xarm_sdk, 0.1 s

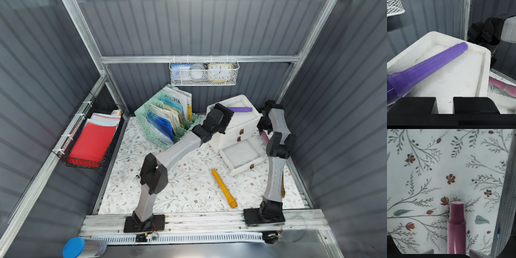R 480 -464 53, 18 -14 -97, 7 -99 15, 53. L 414 -147 254, 64 -69 -34, -74 -68 -1, 0. Camera -107 54 899, 62 -3 -79, -6 -100 -1
right.set_servo_cartesian([480.3, -463.6, 52.5, 171.1, -9.8, 5.6])
right.set_gripper_position(604)
left.set_servo_cartesian([413.8, -147.5, 253.6, -177.5, -69.9, -49.7])
left.set_gripper_position(0)

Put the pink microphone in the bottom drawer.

right.set_servo_cartesian([478.2, -467.9, 55.7, 170.6, -10.0, 5.3])
right.set_gripper_position(610)
left.set_servo_cartesian([411.1, -143.4, 224.2, -179.1, -66.0, -47.8])
